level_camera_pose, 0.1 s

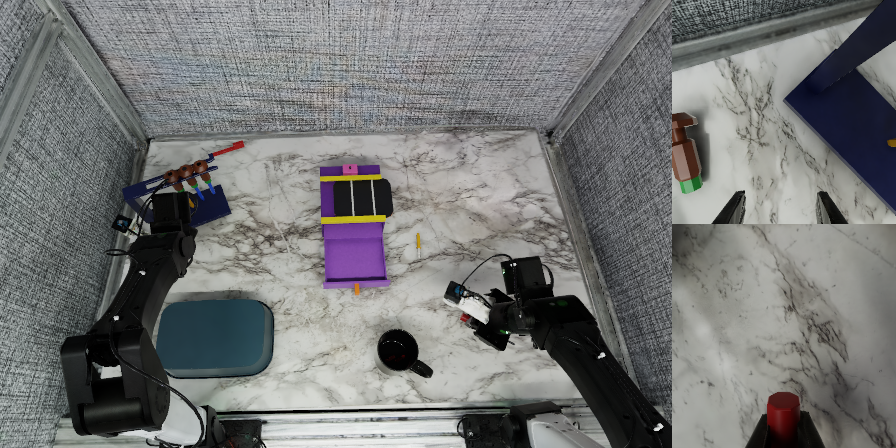R 283 847 186, -29 94 16, 48 0 88, 15. L -377 821 348, -48 81 35, 37 -18 91, 42. Camera 914, 0 90 44, 100 0 0
R571712297471594516548500588015 L406705337452581535537482591042

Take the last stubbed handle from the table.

R571712297471594516548500588000 L403708330467592519526489596043
